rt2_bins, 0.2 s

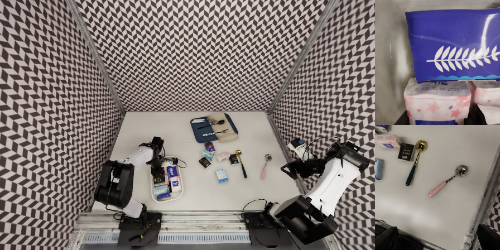R 183 -395 233, 44 20 -88, 38 -92 -2, 89. L 248 232 28, 1 -9 -100, -98 -20 1, 43. Camera -113 69 885, 63 0 -77, 0 -100 -1

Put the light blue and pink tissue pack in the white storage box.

0 128 128 128 128 128 128 0 128 128 127 128 128 128 163
